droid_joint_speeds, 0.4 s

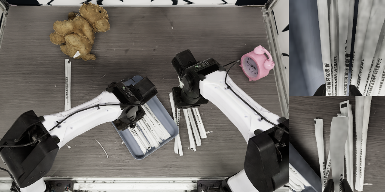R joints 26 101 73 -62 -1 17, 283 -171 79, -1 0 -100, 14 -99 0, 8. L joints -49 114 81 -54 0 -83, 235 24 36, 0 -1 -100, 55 -84 0, 26. Camera 52 -29 843, 32 0 -95, 0 -100 0

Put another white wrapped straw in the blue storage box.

[0.00, 0.00, 0.00, 0.00, 0.00, 0.00, 0.93, 0.25, -0.40, -0.17, -0.10, 0.05, 0.53, 0.68]
